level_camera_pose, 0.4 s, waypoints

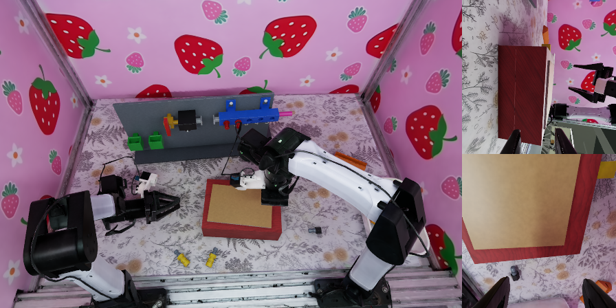R 126 721 347, 9 99 12, 7 -13 99, 70. L -159 789 337, 95 21 24, 20 -98 3, 30. Camera 874, 1 84 55, 100 -1 0
R531680337509599512507487599070 L460697334595521524520402503030

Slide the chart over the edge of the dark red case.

R537687330517598500510499600070 L461696334595518524518402504030
